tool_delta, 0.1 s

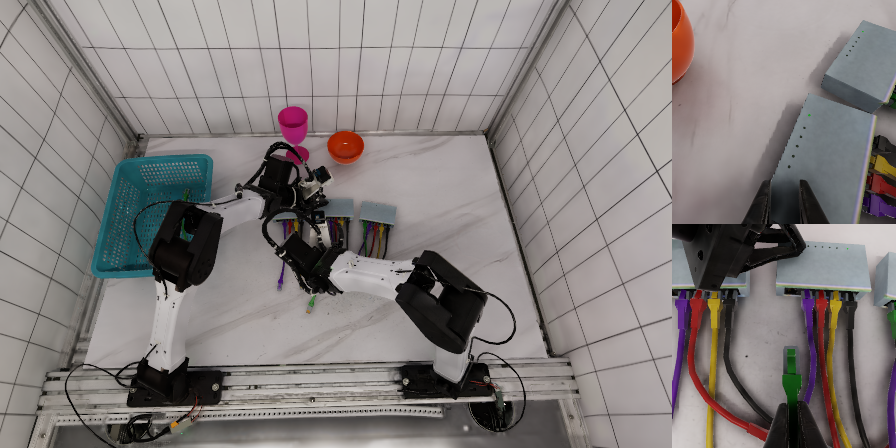R -23 853 395, 3 74 67, 100 -7 4, 5. L -27 878 557, 72 62 31, 39 1 -92, 16. Camera 915, 1 88 48, 100 -1 0

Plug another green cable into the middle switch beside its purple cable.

R516496535502506508495 L481503505499497498501
